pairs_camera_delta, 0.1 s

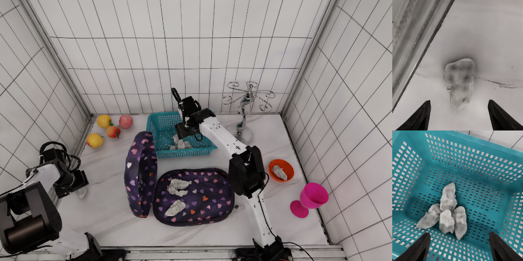R -42 0 957, -23 16 96, 90 -33 28, 72. L -510 244 886, -14 47 87, 83 -42 36, 69. Camera 887, 0 -64 -76

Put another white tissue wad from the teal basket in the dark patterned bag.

R: position x=-40 y=-14 z=+41 rotation rx=+3.5 ry=+0.3 rz=+5.7 grip=-1 | L: position x=-6 y=+9 z=+32 rotation rx=-4.1 ry=+3.9 rz=+0.8 grip=+1
